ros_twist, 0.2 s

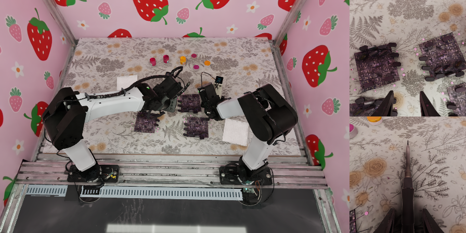R 360 -206 15, 72 -21 -66, -27 -96 1, 39. L 291 13 93, 54 -14 -83, -26 -96 -1, 35. Camera -168 -40 832, 46 2 -89, 2 -100 -2

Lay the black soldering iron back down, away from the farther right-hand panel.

right_twist: {linear: {x: 0.001, y: -0.002, z: 0.001}, angular: {x: 0.00, y: 0.00, z: 0.00}}
right_gripper: {position: 0.040}
left_twist: {linear: {x: 0.000, y: 0.000, z: 0.000}, angular: {x: 0.00, y: 0.00, z: 0.00}}
left_gripper: {position: 0.036}
